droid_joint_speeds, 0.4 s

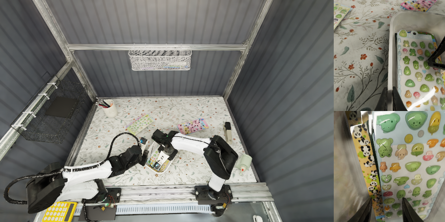R joints 52 98 64 -48 2 -92, 204 -54 46, 10 7 -99, 59 80 12, 44. L joints -55 70 24 4 -14 -19, 217 68 66, 61 -45 -65, -53 -84 10, 6. Camera -126 -47 876, 64 -1 -77, -2 -100 0

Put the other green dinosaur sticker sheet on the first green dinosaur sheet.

[-0.01, 0.06, 0.06, -0.01, 0.00, 0.12, 0.51, 0.00, 0.00, 0.00, 0.00, 0.00, 0.00, 1.00]
